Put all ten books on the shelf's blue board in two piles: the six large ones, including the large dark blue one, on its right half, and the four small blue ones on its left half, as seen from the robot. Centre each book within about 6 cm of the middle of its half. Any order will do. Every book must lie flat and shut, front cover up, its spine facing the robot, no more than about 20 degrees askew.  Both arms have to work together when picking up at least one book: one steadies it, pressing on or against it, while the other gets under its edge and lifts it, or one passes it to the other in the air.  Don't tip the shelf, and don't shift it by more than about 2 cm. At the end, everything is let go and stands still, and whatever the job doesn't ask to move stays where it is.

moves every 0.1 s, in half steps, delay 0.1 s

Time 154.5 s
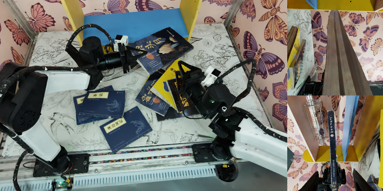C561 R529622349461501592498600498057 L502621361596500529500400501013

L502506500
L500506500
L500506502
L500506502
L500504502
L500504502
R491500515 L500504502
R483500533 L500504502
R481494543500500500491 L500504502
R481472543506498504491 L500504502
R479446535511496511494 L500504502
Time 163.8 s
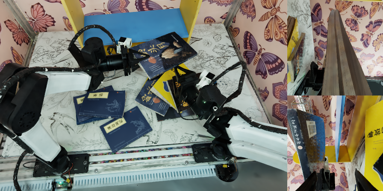C561 R528634351461506592502600494064 L504623357597502522501400502013

R514512471506500504500 L493488519504488496490
R514522475 L497478510504494494490
R511588487480502476500 L506432500519502487490
R500614502465502461500 L508402497530506480490
R494604504459500455500 L508402497530506480490
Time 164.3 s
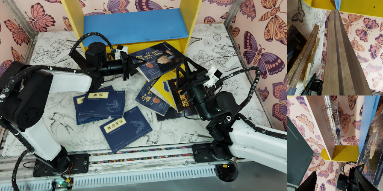C561 R531614347463478590479597515065 L501634361595513530509401515013

R492582505459500455500 L508408497529506482490
R489568507459500455500 L506422494527506484490
R481614515454500448500 L504446494521506488490
R475658518448500444500 L502472494513504493490
R475674518450498444500 L502488498508502497490
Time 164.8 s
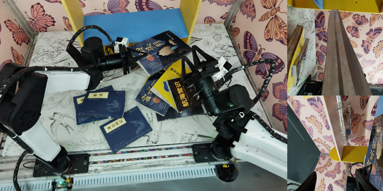C561 R533600345464473590476595519065 L502623360596503529502400504013

R479664516454498448500 L502496500
R481654515457498453500
R481648513459498455500
R483642511461498457500 L500504504
R487630511465500459500 L500506504
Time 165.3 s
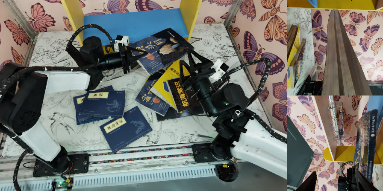C561 R531608347462484591484598511065 L502622360596500528500400501013

R491604507470500468500 L500506504
R494576504478500474500 L500506502
R496556502483500481500 L500506502
R498544500485500485500 L500506502
R498534500489500487500 L500506502
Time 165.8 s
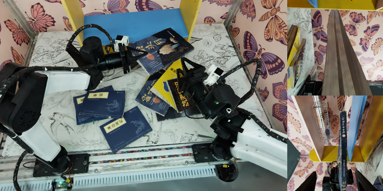C561 R530618348461496592494600502065 L502622360596500528500400501013

R500524500493500491500 L500506502
R500512500496500496500 L500506502
R500504500 L500506502
L500504502
L500504502
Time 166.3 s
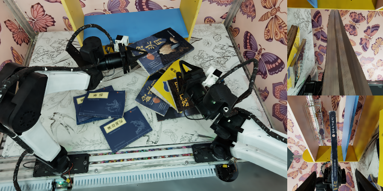C561 R530622348461502592499600498065 L502622360596500528500400500013

L500504502
L500504500
L500504500
L500504500
L500504500
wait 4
R490498521
R483498539
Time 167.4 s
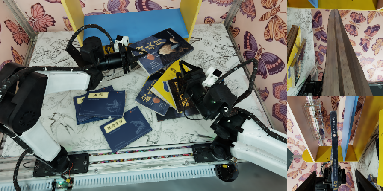C561 R529622348461502592499600498065 L502622360596501528501400501013

R476496546
R483478535506498504500
R484452527511496511500
R486442527513498513500
R486448529511498511500
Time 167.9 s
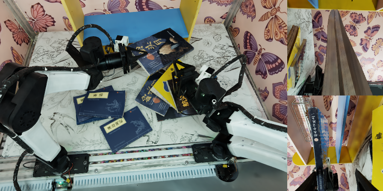C561 R526628354461508592503600493065 L502622360596501528501400501013

R486462527509498509500
R490464523509498509500
R490460523509500509500
R490458523509500509500
R490460525509500509500
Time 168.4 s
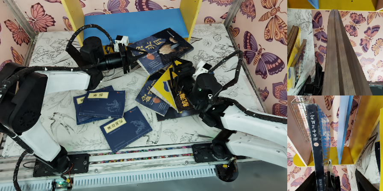C561 R524628358461507592503600493065 L502622360596501529501400501013

R495464520508500507500
R497464514508500507500
R499462510510500507500
R499466508508500507500
R501468508508500507500
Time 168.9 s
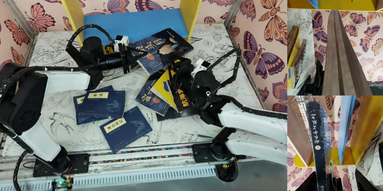C561 R523627360460506592502600494065 L502622360596501529501400501013

R499470508508500505500
R500472506506500504500
R500480504
R500492502
hold
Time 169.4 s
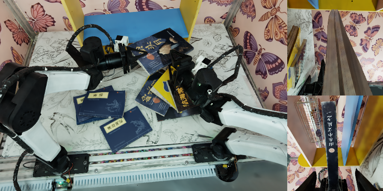C561 R523623361460503592499600497065 L502622360596501529501400501013

hold
hold
R500500500500500500460
R500500500500500500460
R500500500500500500460
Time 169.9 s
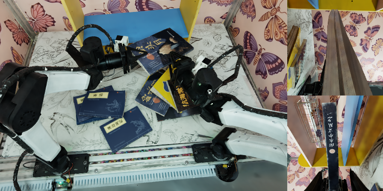C561 R523623361460503592499600497026 L502622360596501529501400501013

R500500500500500500474
R500502500500500500485
R500504500500500498487
R500504498500500498487
R500504500500500498487
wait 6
R500504500
R500504500
R500504500
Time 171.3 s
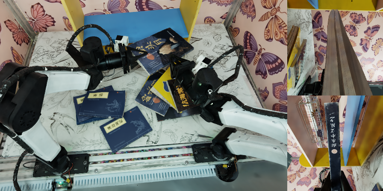C561 R523622361460502592498600497013 L502622360596501528501400501013

R500504498
R500504498
R500504500
R500504500
R500504500 L500502500498500500540
R500504498 L500502500498500500540
L500502500498500500532
R502488498501500508490 L500504502498500500505
R502482500503500510490 L500504502
R502482500503500510490 L500504502
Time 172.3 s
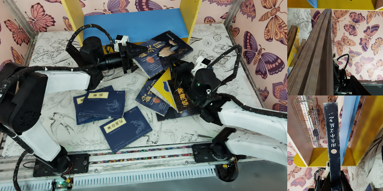C561 R523625361460505592504600496013 L502621360596500528500400500056

R500482500503500510490 L500506502
R500482500503500508490 L500504502
R500482500503500508490 L500504502
R500484500504500506490 L500506500
R500484500 L472504494498500502505
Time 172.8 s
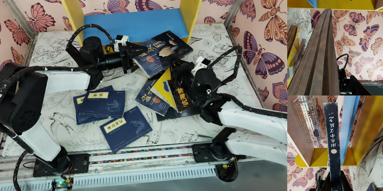C561 R523625361460505592501600495013 L502621360596500528500400500056

R500488500 L443504486498500502505
R500492500 L427506479
R500496500 L416496472500498500505
L418490464502498500505
L434492467
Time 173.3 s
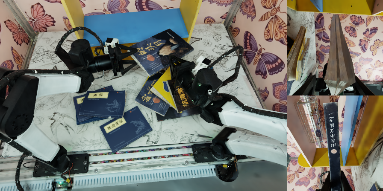C561 R523623361460503592499600497013 L489623358595501530500400503065

L438498465502492504506
L440506465497484508506
R497506508498514500490 L439516461493472512509
R497514514498528500490 L440522467491462513506
R496522522496542498490 L444532476489454517509
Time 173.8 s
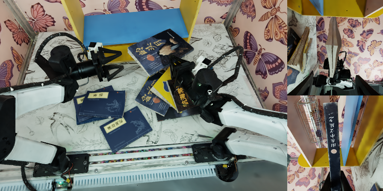C561 R522624361463504593500600496013 L478620350592502540502400502076

R504520526496552500490 L441542482485448519506
R514508529500556502490 L443546488483448519509
R522500526502554504490 L447548490483452519506
R524500522502548504490 L452550494483458517500
R523502514500536502490 L466548497483470513500
